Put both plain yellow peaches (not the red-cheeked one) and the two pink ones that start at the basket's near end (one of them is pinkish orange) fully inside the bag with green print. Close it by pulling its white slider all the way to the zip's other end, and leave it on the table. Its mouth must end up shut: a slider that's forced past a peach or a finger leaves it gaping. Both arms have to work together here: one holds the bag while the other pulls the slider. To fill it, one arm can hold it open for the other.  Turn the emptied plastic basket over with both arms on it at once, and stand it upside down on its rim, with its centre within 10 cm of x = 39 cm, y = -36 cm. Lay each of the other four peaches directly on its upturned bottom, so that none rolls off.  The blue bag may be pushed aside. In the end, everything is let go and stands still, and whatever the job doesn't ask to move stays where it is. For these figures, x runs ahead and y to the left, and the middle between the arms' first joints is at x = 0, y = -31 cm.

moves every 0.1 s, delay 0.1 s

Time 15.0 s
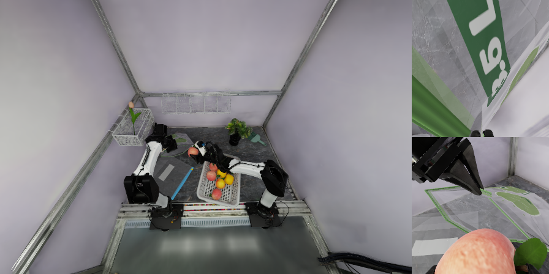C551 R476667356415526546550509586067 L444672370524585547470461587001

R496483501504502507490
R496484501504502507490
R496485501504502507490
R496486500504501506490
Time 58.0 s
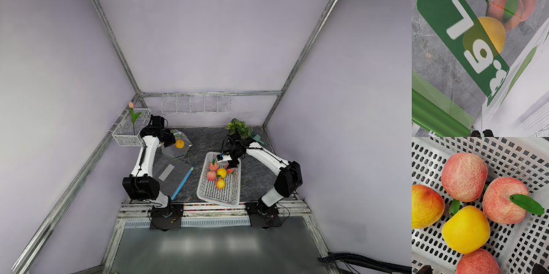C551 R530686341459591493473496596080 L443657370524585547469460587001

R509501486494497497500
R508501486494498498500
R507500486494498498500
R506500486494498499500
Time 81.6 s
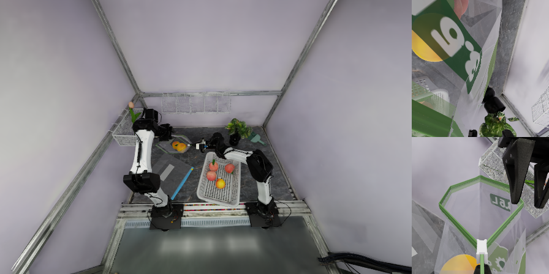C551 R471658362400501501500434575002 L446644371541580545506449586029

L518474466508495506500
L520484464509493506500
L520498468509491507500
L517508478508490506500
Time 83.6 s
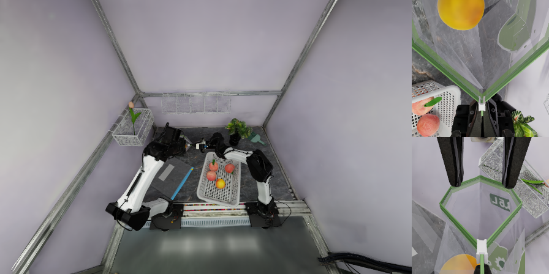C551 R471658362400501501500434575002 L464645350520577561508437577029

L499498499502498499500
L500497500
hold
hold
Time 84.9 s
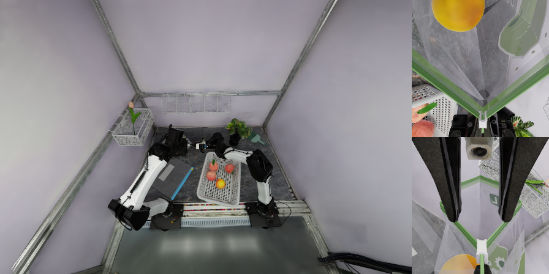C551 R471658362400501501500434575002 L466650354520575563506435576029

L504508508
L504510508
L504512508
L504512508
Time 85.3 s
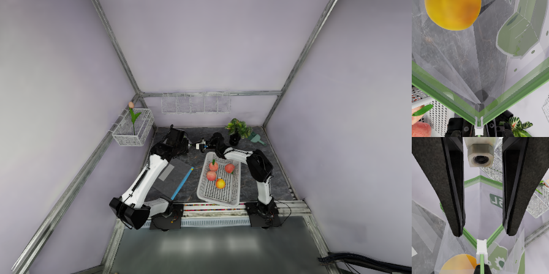C551 R471658362400501501500434575002 L467651356520574564506434575029

L504511507
L503509506
L502507504
L501506503
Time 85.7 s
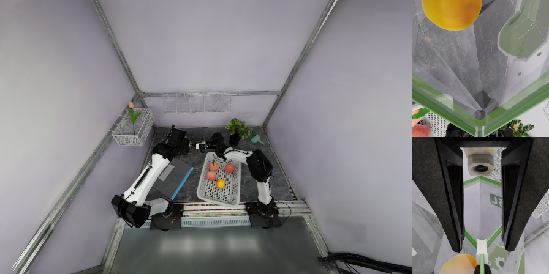C551 R471658362400501501500434575002 L468653357520574564506434575029

L500506502
L500506501
L500506501
L500504501
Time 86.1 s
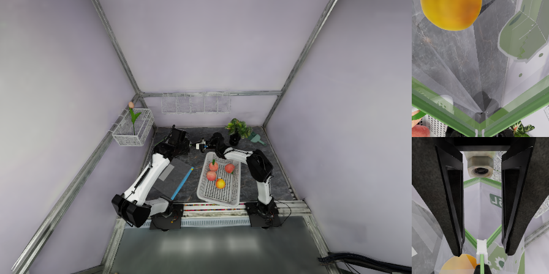C551 R471658362400501501500434575002 L468654358520575563506434575029

hold
hold
hold
hold
L500499500501500500470
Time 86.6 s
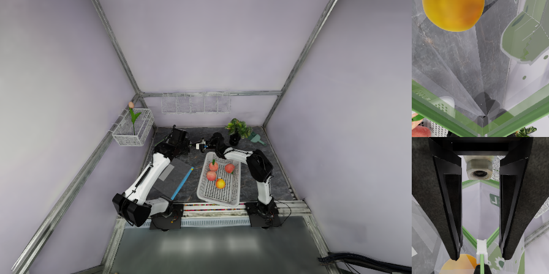C551 R471658362400501501500434575002 L468655358520575563506435576029

L500499500501500500470
L499500499500500500488
L500500499500501500494
L500500499500501500494
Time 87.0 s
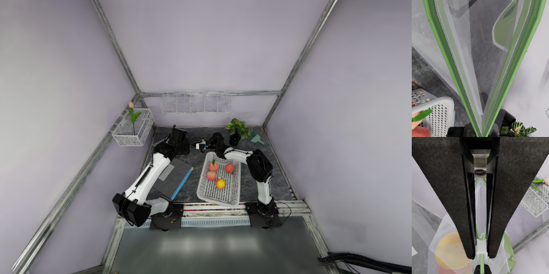C551 R471659362400502501500434576002 L468655358519575563506435576007

L500500499500501500494
hold
hold
hold
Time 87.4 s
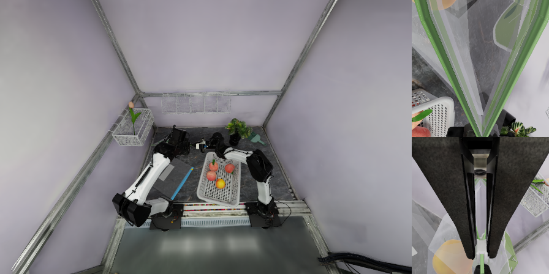C551 R471659362400502501500434576002 L468655358519575563506435576007

hold
hold
hold
hold
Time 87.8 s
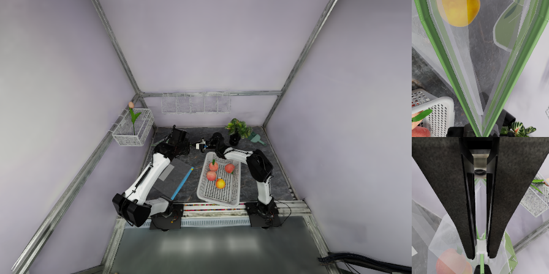C551 R471659362400502501500434576002 L468655358520575563506435575007

hold
hold
hold
hold
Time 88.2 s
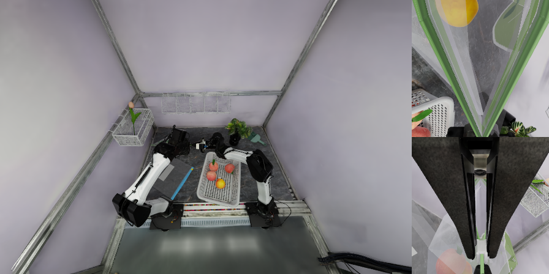C551 R471658362400502501500434575002 L468655358520575563506435575007

hold
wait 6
R500501498 L489501498
R500501497 L478501497
R501503494501500500500 L468502494501500500494
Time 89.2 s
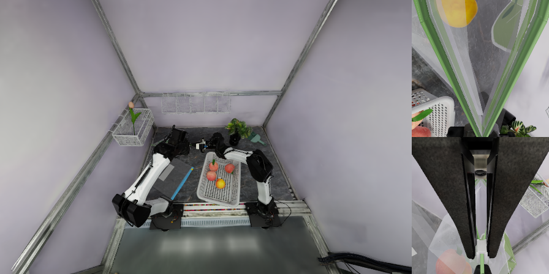C551 R471658362400501501500434575002 L467654358521575563507434575007

R503505492 L463504491
R504506490503500500499 L464505489503499501494
R506506489504500500499 L466504488504499501494
R508505488505500500500 L467504487505500500494
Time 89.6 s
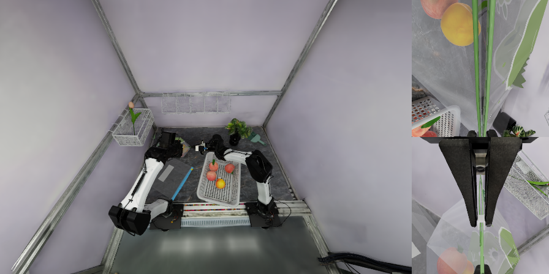C551 R470661358400501499499434575002 L455657354521574564505434575007

R509504488506501500500 L468503488506500500494
R509504488507501499500 L469502489507501500494
R509504488508502499500 L471503491508501500494
R510505490508502499500 L471503492509502500494
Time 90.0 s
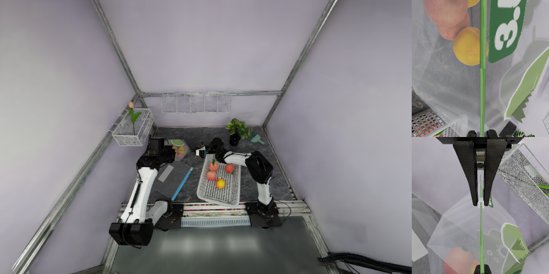C551 R471664354400502498497432573002 L445660349520572566504432573007

R510506492508502500500 L471504494509502500494
R510506495508503500500 L471504496509502500494
R509506497508503500500 L471504499509502500494
R509505499508503500499 L471503502509502500494
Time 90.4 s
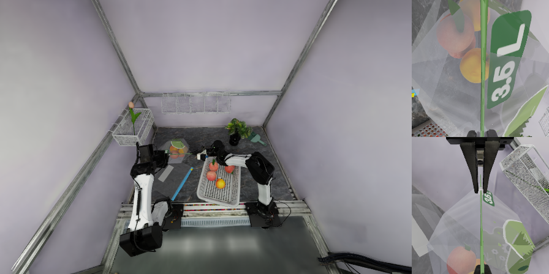C551 R472668350400502497496428569002 L434665344520568570503428569007

R509504502508503500499 L470502504509501500494
R508503503508503500499 L469501505508501501494
R508504503507502500499 L468502506508501500494
R507504502506502499499 L468500506507501501494
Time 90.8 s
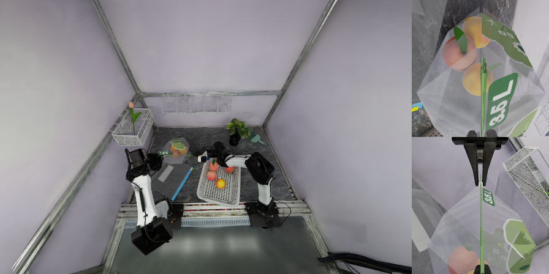C551 R473669350400502497496424565002 L425666343520564574503424565007

R507505502505502499499 L471502506506501500494
R507504502504501499499 L474500506505501501494
R506502502503501499499 L482498506504500501494
R506500502 L484497506503499501494
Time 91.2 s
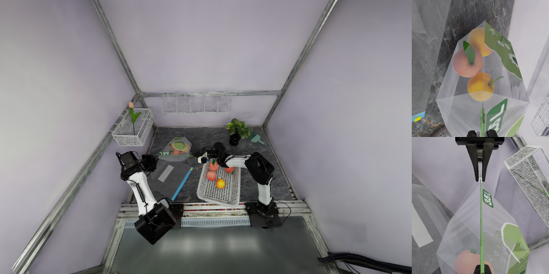C551 R474671350400504498496422563002 L417669343522562576502422563007

R505499501 L485494505503499501494
R505499501 L483494505503499501494
R505499501 L483494505
R505499501 L484493505
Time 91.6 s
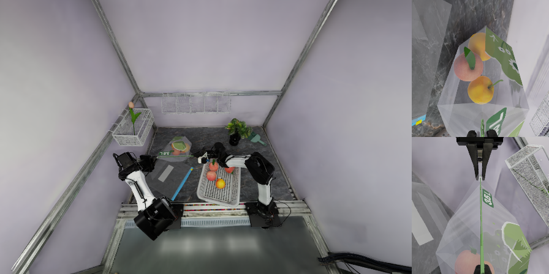C551 R474672350400504498496421562002 L414670343523561576502422562007

R504498501 L484492504502499502494
R503498501 L485491504502499502494
R503498500 L488491504
R502498500 L489492504502498502494
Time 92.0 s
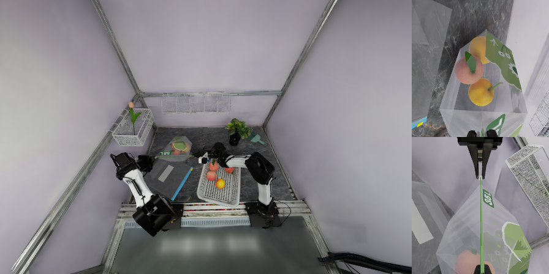C551 R474672350400504498496421561002 L412670343524560576502421562007

R502498501 L489492504502497502494
L488492504502497503494
L488493504501497503494
L488493504501497503494
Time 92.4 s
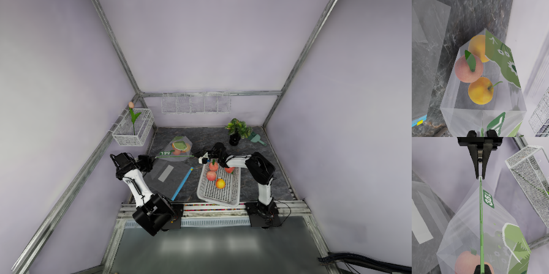C551 R475671350400504498496421561002 L413670343525560576502421561007

L488494504501497503494
L488495504501496503494
R500502501 L489495503501496503494
R500502501 L489495503501496503494
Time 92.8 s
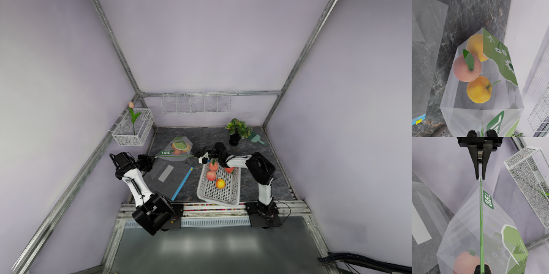C551 R475671350400503499497420560002 L413669344526559576503421561007

R500502501500500500540 L489496503501496503494
R500502501500500500540 L489496503501496503494
R499503502499501499540 L492497503501497502494
R497504501498502499540 L503499502
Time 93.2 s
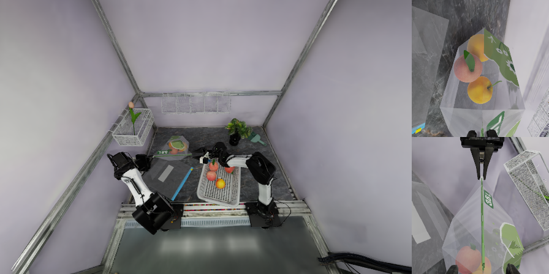C551 R476670350400503497496419558043 L408668344519560578503421561007

R496504500497502499540 L507500500500502498494
R497504501497502499524 L508501500500502498494
R498503501497502499508 L507501499500502498494
R498503502497502499500 L506501499500502498494
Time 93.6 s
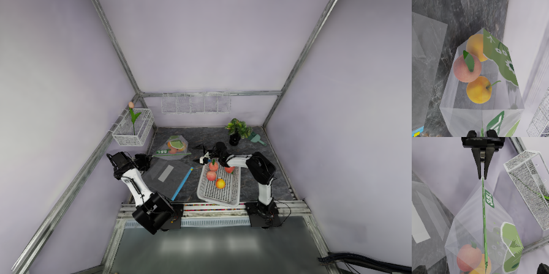C551 R476670350400503497496419558090 L408668344518560578502420560007

R499503502 L506501499
R499503501 L506501499
R499503500 L505501499
R499503499 L504501499
